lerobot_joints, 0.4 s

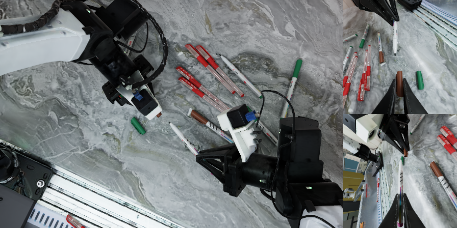R joints 27 86 33 -12 -55 -6, 182 -62 79, -14 84 -52, 65 -32 -69, 9. L joints -21 107 57 -38 49 97, 236 76 49, -27 -71 -65, -89 44 -11, 13. Camera 145 -10 746, 13 6 -99, 41 -91 0
{"right_j1.pos": 26.5, "right_j2.pos": 86.2, "right_j3.pos": 33.1, "right_j4.pos": -11.5, "right_j5.pos": -54.6, "right_j6.pos": -6.4, "right_grip.pos": 10, "left_j1.pos": -21.2, "left_j2.pos": 106.9, "left_j3.pos": 56.6, "left_j4.pos": -38.4, "left_j5.pos": 49.2, "left_j6.pos": 96.6, "left_grip.pos": 14}

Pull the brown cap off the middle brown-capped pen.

{"right_j1.pos": 26.8, "right_j2.pos": 87.5, "right_j3.pos": 32.9, "right_j4.pos": -10.7, "right_j5.pos": -55.8, "right_j6.pos": -6.1, "right_grip.pos": 0, "left_j1.pos": -21.0, "left_j2.pos": 115.3, "left_j3.pos": 57.9, "left_j4.pos": -37.9, "left_j5.pos": 50.4, "left_j6.pos": 97.0, "left_grip.pos": 0}
